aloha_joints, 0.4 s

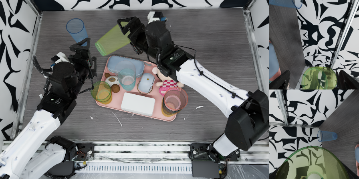R joints 40 101 80 3 -4 77, 421 53 285, 69 66 -30, -8 -34 -94, 82. L joints -23 60 38 7 -8 -96, 353 184 259, 94 -23 -26, 27 1 96, 89. Camera 2 1 873, 31 3 -95, 0 -100 -3
[-0.406, 1.044, 0.671, 0.126, -0.148, -1.675, 0.99, 0.697, 1.760, 1.401, 0.057, -0.069, 1.349, 0.91]

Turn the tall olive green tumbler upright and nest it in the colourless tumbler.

[-0.276, 1.243, 1.094, -0.464, -0.024, -1.429, 1.00, 0.757, 1.650, 1.482, -0.281, 0.150, 1.004, 0.84]
